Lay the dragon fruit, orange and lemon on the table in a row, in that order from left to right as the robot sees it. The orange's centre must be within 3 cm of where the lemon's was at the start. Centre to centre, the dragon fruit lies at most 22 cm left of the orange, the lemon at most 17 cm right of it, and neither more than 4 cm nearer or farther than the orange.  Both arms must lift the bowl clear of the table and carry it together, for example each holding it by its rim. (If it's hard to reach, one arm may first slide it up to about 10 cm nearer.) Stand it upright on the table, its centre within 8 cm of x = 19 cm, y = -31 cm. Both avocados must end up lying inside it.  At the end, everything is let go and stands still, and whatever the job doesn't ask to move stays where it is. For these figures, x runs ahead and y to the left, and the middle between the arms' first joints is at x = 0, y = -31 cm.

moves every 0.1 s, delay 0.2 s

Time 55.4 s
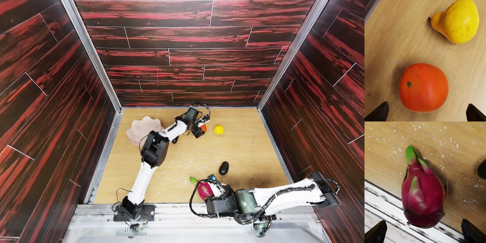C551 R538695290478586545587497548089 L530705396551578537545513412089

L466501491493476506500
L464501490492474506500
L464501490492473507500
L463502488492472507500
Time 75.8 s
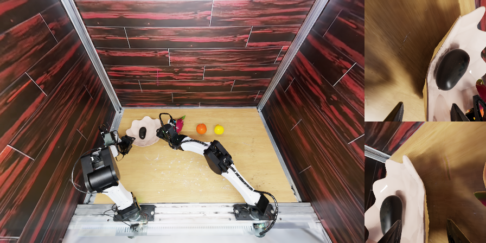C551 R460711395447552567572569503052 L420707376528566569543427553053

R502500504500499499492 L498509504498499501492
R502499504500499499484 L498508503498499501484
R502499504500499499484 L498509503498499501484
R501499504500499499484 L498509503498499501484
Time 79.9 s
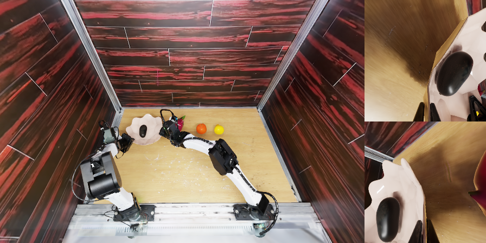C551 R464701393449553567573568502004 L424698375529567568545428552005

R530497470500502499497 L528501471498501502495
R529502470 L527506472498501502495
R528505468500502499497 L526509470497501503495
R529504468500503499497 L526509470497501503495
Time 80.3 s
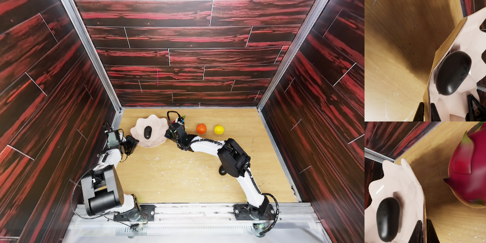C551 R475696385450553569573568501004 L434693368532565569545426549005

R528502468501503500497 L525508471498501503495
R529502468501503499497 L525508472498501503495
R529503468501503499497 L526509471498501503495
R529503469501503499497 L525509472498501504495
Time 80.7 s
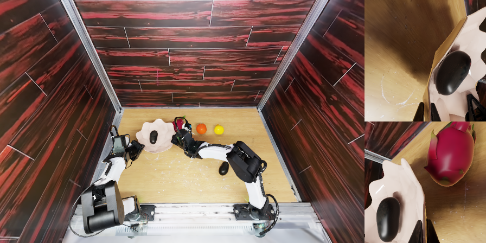C551 R485696375453553570573568498004 L444693359535565567547426548005

R529502469501503499497 L525509471498501504495
R529503469501503499497 L525510471498501504495
R530503469501503499497 L525511471497501504495
R530504469501504499497 L524511471497501504495
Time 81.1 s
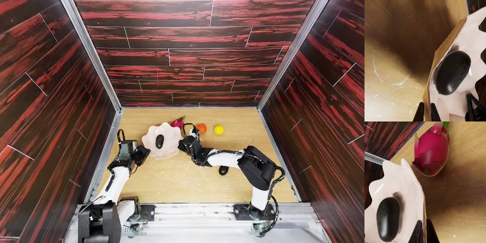C551 R496696365455553572573568495004 L454693351538565566548425546005

R530503470501504499497 L524511472497501504495
R529503470501504499497 L523512471498501504495
R530503470501504499497 L522512472498501504495
R530503470502504499497 L522512472498500504495
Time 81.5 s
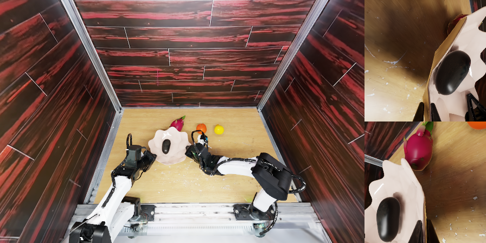C551 R507695356458553573572568492004 L464692343540565564550425544005

R530502470502504499497 L522512473498500505495
R530502470502504498497 L522513473498500505495
R530501471502504498497 L521513473499500504495
R530503471502504498497 L521515474499500504495
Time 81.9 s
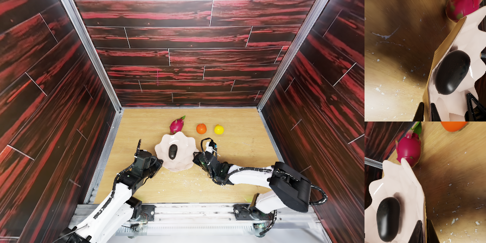C551 R517696345460553575571569489004 L474692334543565562552426541005

R529504472503504498497 L521516475499500504495
R528510474503504498497 L519522477500499505495
R524513478503504498497 L515525481500499505495
R517510485504503497497 L509523487501498504495
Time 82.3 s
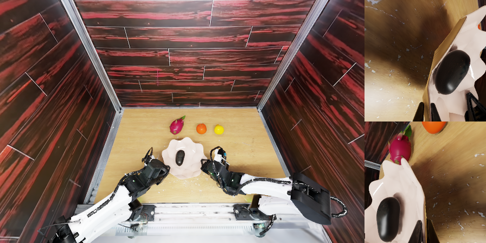C551 R527697335463554576571569486004 L484693326546566560554426540005

R512510492505503497497 L504522494503498503495
R508509497506502497497 L501523497504498504495
R506509499506502498497 L499523499505498504495
R504506501507502499497 L496519501505498505495
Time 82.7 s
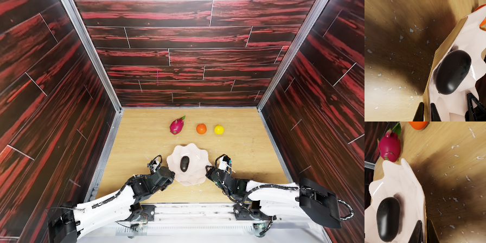C551 R533703329465556575571568483004 L490699320547568556555428542005

R501503503507502499497 L494517502505498505495
R500502504507501499497 L493516503506498505495
R500502505507501499497 L493516503506498505495
R499500505507501499497 L492514503506498505495
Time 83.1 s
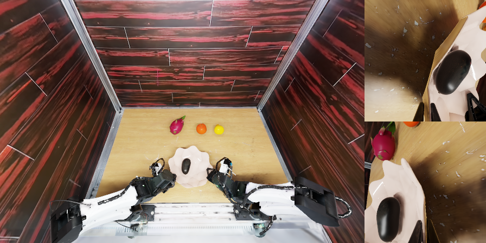C551 R535707327465557575571568482004 L491703319547568556555428542005

R499499505507501499497 L491512504506498505495
R499498505507501499497 L491512504506498505495
R499498505507501499497 L491512504506498505495
R499497505507501499497 L492511503506498505495
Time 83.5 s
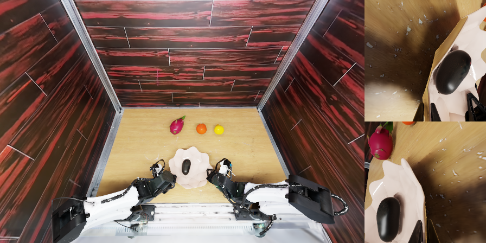C551 R535710327465557575571568482004 L492706319548568556554427542005

R499495505507501499540 L492508503506498506540
R499494505507501499540 L491507503506498506540
R501497503506500495531 L489508503506499508530
R506505500505499489506 L486512501506501512505
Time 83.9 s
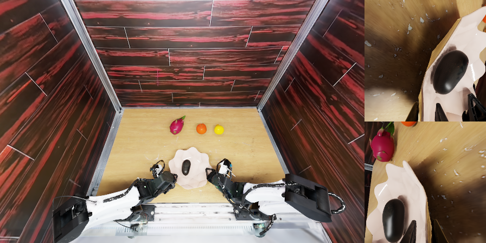C551 R534708328464553576566572481030 L492706319549566557550425544030

R508509498504498486500 L484514500505501513500
R507510498503497486500 L485512500505501512500
R506510498503496487500 L488508501504501510500
R505508498502497489500 L492505501503501507500
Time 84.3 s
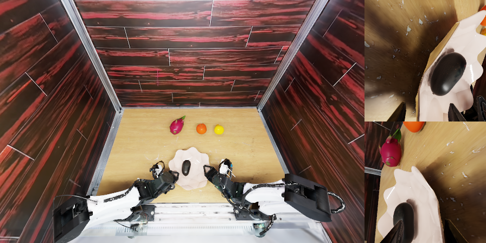C551 R533706329464550579563575482048 L492707320548566559551425543047

R504506498501497492500 L495503500501501504500
R503505498500498495500 L497503499
R502503499500499497500 L499502499
R501503499
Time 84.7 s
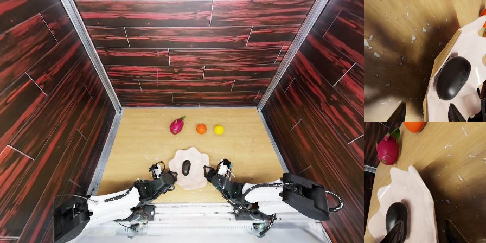C551 R534708329466551579570570485048 L490708320544567561556427540047

R501502499
R501502499
hold
hold
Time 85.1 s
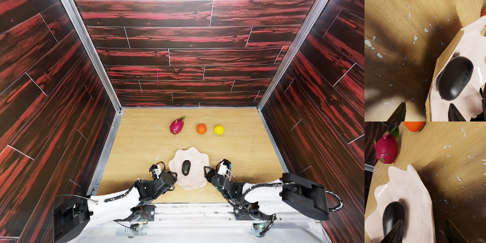C551 R535708329467551579571568486048 L489709320543567560557428540047

hold
hold
hold
R502496496 L497492494
R504492491 L493484489
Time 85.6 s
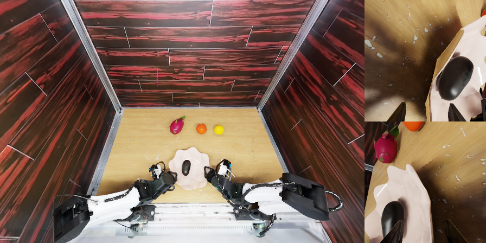C551 R535709329467552579572568486048 L489709320543567560557428540047

R506487487 L488473484
R508486486 L485468482
R512487485 L481466494500500505500
R514488484498502497500 L477469505501502509500
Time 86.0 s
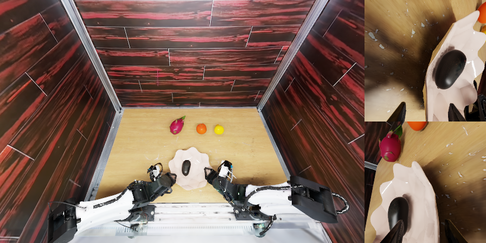C551 R535705325464550579570570487048 L489703316548565559555426538047

R517487485498502497500 L478478521502506514500
R518485488497503497500 L486483528503514515500
R519487493493502495500 L496488532503520515500
R519490497488502494500 L506488533504525514500
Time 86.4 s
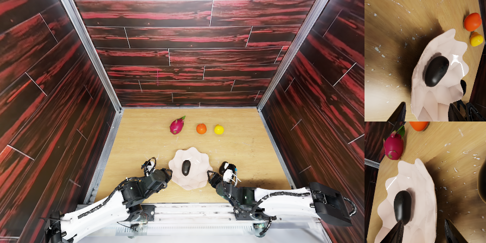C551 R538701320463551578570570488048 L482693320543566561558427537047

R519494500485500492500 L513485536506527511500
R518499500482499492500 L516481540509528508500
R516501498481496492510 L516479544511526507500
R514502497480494492510 L515480546512526508500
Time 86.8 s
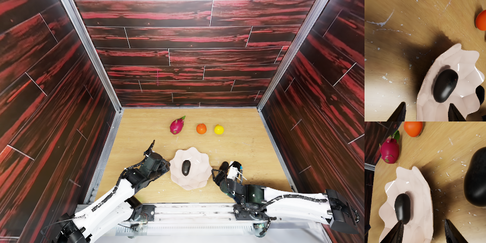C551 R544697320468558575571567479048 L480694330539576552575441531047

R511501498480492494511 L514479547513525508507
R509500498480492495506 L512480549512524508507
R507500498481491495509 L510482549512523509512
R505499498481490496507 L510484549511523509509
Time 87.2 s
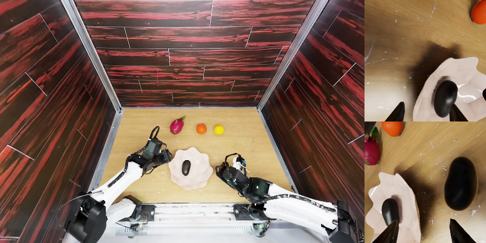C551 R551698322475572565576556467062 L481693343541579546585449512052

R505498500481490497510 L509485547511522510513
R504497501482491497506 L507487546510522510509
R503496501482491498508 L505489544508521511513
R503496502483491498505 L504491544507521511509
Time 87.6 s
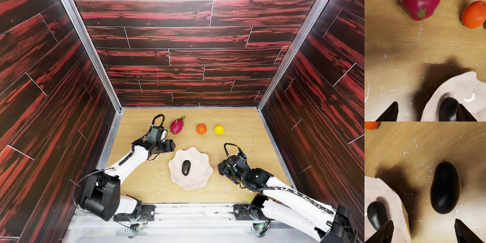C551 R556699324479585549580544458074 L484691358542580544590457492067

R505496503483492499500 L504493543506521512513
R505495504484492499500 L503494541506521512509
R505495503484493499500 L503496540506520512508
R504495503485493499500 L502497540505520512500
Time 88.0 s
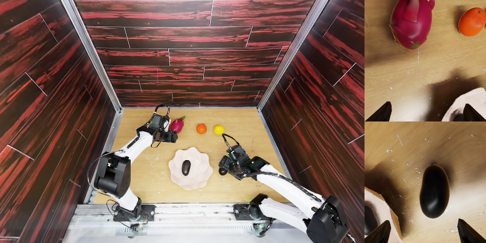C551 R559701326484593532583530454080 L485689372540582541591469473084

R503495501487494500500 L502500540505519512500
R502494501490495501500 L501501537504518511500
R501494499492496502500 L500503525503514509500
R500493499494497502500 L499504520502513508500
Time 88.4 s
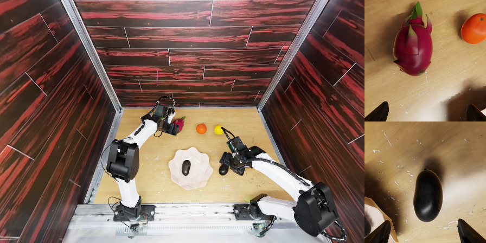C551 R562701328487598518586520453080 L486689386538584539588481456089

R499493499496497502500 L499505517502511507500
R498493500496498503500 L499505519502509506500
R498493501497499503500 L499506517502508505500
R498493502497499503500 L499506514501506505500
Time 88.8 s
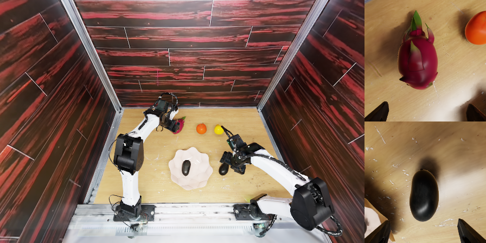C551 R563702328489599512587516454080 L486691393536586536583488445089

R497493501497499503500 L499506511501505504500
R497493501497499503500 L499506510501505504500
R497493501498499503500 L499505508501504503500
R498493501498499503500 L499505507502503503500
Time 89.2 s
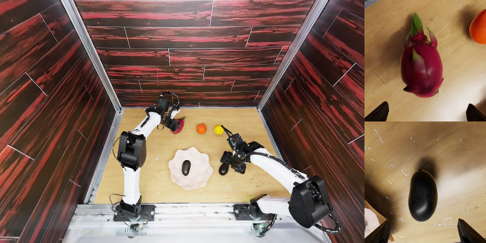C551 R564702328489599510588514454080 L487693396535587535580492440089

R498494501498499502500 L499506506502503502500
R499497501 L500505506502503502500
L501506506501502501500
L501506506
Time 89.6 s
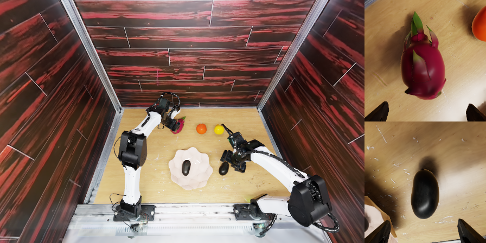C551 R563700329487599509588515454080 L486694396534588534578494438089

L501505506
L501502506
L501501506
L501501506
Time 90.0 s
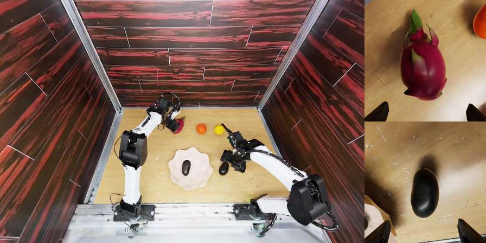C551 R563700329487599507588515455080 L486695396533588533577495437089

L501499505
L500497504
L500497503
L500498502
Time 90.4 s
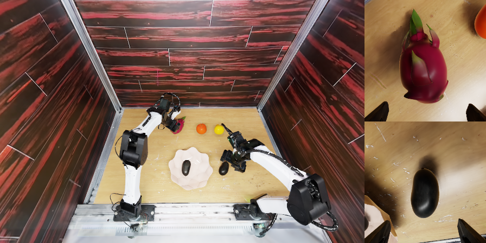C551 R563700329487599507588515455080 L486696397533588534577495436089

hold
hold
hold
hold
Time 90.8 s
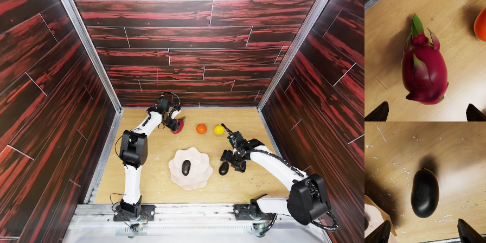C551 R563700329487599507588515455080 L487695398534588535577496436089

L508496498501502500500
L517490496501504499500
L529484494502507498500
L537480491502509497500
L544481487501510497500
L545484484500510496500
L545489485499510496500
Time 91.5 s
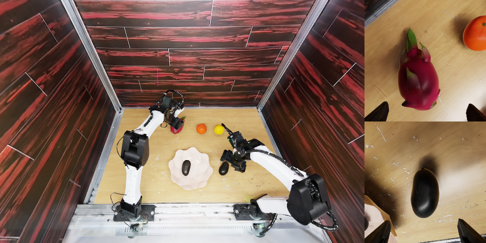C551 R563700329487599507588515455080 L494690399537585537574498432089

L544493485499510496500
L545500488499510496500
L546506488499510496500
L543516492499510496500
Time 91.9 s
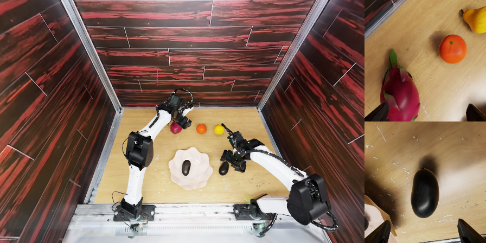C551 R563700329487599507588515455080 L507685397543583536566498425089

L538520495500509496500
L528517498501507496500
L521514500502506496500
L518512501502506495500
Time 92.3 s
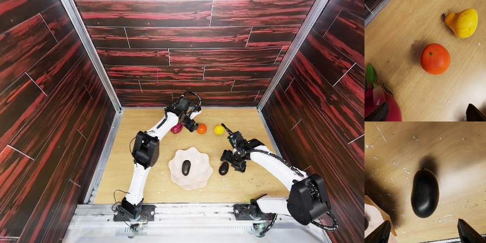C551 R563700329487599507588515455080 L519690395548582531559496420089

L516515500502506496500
L515519497500506497500
L512520495499506498500
L511516494499506498500
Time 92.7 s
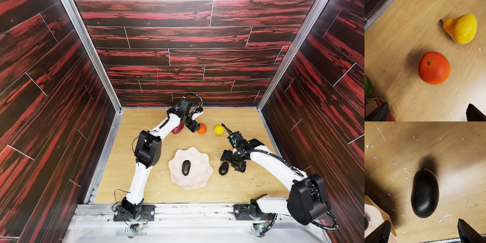C551 R563700329487599507588515455080 L522693397551579533557497418089

L511514494499505498500
L510512493499505498500
L509513493499504498500
L508513492498504498500
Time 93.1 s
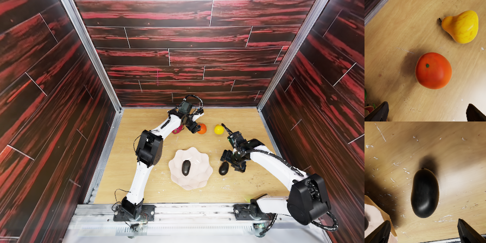C551 R563700329487599507588515455080 L523697398553579532554498416089

L508512492498504498500
L508511493498504499500
L507510492498504499500
L506509492498503499500
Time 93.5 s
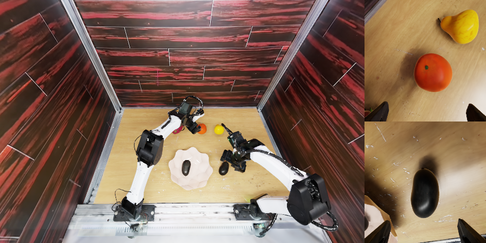C551 R563700329487599507588515455080 L524698398554578532553498415089

L506506492498503499500
L506506492498503499500
L506506492498503499500
L505506492498502499500
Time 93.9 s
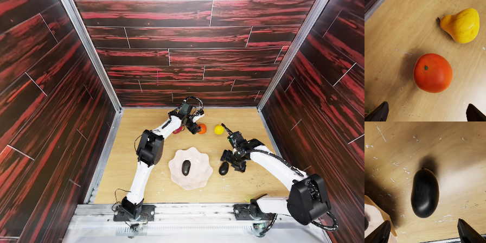C551 R563700329487599507588515455080 L525699398554578531552498415089

L504505494
L502502497
L501498500
L500498501
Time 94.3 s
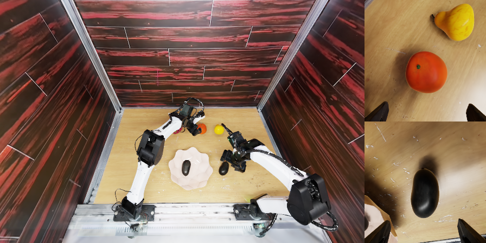C551 R563700329487599507588515455080 L526701396555578528550496414089

L499498501
L499499501
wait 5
R499511501499502500500 L506507504
R497521502 L512515507
R496532502499503500500 L518524512
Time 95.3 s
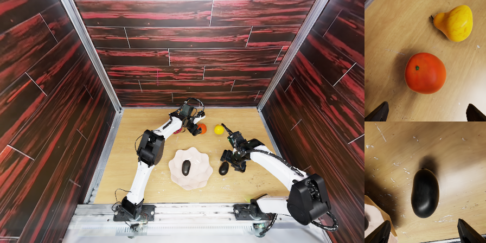C551 R563700329487599507588515455080 L526701396556578528550496414089

R497539499499503500500 L523529514
R497535499 L522525513
R495529501 L519518512
R495521502 L513509511
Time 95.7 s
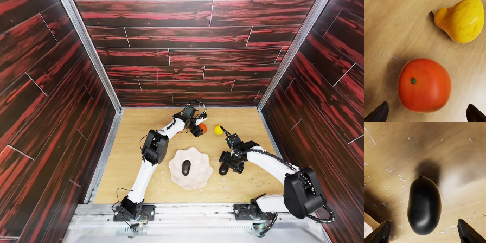C551 R563708330487599506587514452080 L531709398556579527549494413089

R496518499 L510503511503498500500
R497514497 L507501509502498500500
R498512495 L505501508
R499510494 L504503505
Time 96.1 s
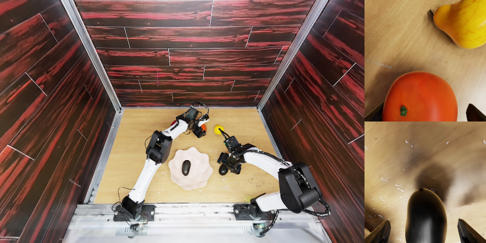C551 R562714332487599508586516451080 L535714400556578527549495413089

R500510492 L503504504
R500509491498500499494 L502503503501499501494
R501509490497500499494 L502502503501499501494
R501508490497500498488 L502501503501499501488
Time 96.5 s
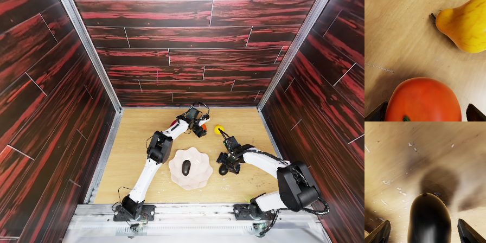C551 R561715333486599510586517452079 L536714401556578528549495413088

R501508490497500498488 L502501502501499501488
R501508490497500498488 L502501503501499501488
R502507492498500499488 L502501502500499501488
R503491495499500499488 L501498501500499500488
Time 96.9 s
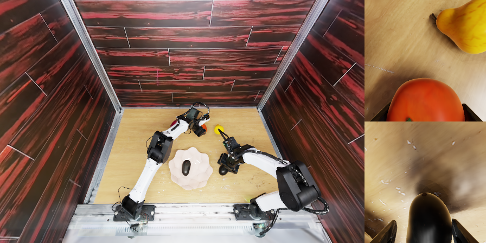C551 R561716332486599509586516452063 L536715401556578528549496413074

R503476497500500499488 L498495499499499501488
R501461499500500500488 L497491499499499501488
R499450501501500500488 L497488501499499500494
R495448499501500500488 L498487504500500500494
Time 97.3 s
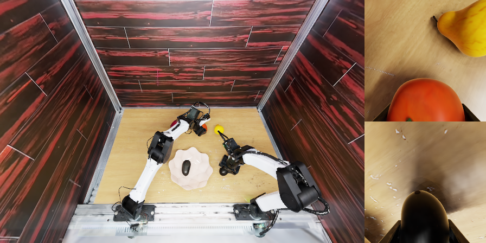C551 R561715330487599506586514451050 L537715402556578529550496413070

R493451493499501499488 L498489505500500500494
R486457488498501498494 L497495506499500500504
R481461487498502498494 L496504504
R473470487499502498494 L495509501497500501500
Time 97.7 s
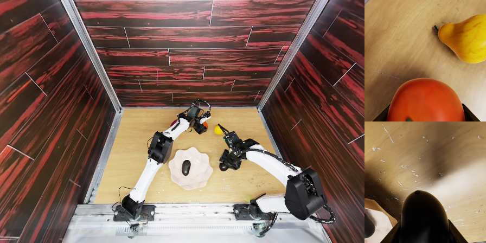C551 R558701331486599508586517452048 L538710404556577530550497414070

R470478489499503498504 L495510500497500501500
R467489490499504498500 L494507500
R465497493499505498500 L495505501
R465502495500505499500 L495504502
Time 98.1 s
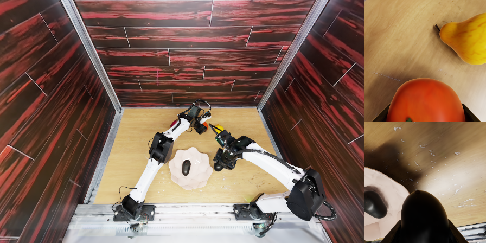C551 R547693327486599507587516454048 L538712404556578530550497414070

R463503499502506500500 L495504502
R461505502504506501500 L495505502
R459507504504505501500 L495504502
R461512505504505501500 L496504502
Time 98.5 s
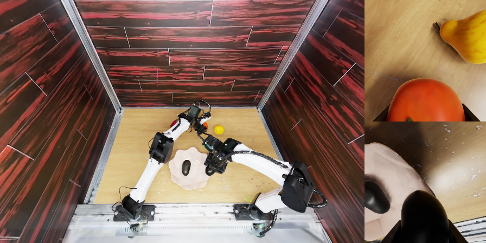C551 R536696322489599504587512453048 L538713404556578529550497414070

R466514507504505502500 L496504502
R475510508505504502500 L496503502
R481509509505503503500 L495504502
R486509509505503502500 L496504502
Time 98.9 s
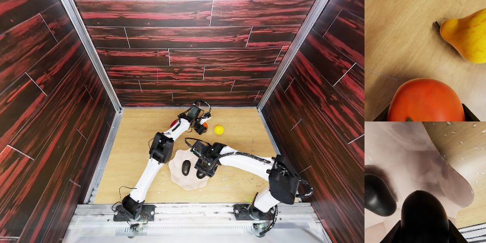C551 R525702321490599503587511451048 L538713404555578529550496414070

R489511507504502501500 L496504502
R493512505 L497503500
R497512504 L499503499
R498510504 L501502498
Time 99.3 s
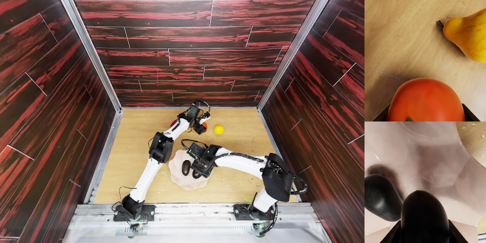C551 R520706322487599506585514450048 L537714405555578530551496414070

R499510504 L502500499
R500508503 L502499499
R501507503
R501506503 L501500500
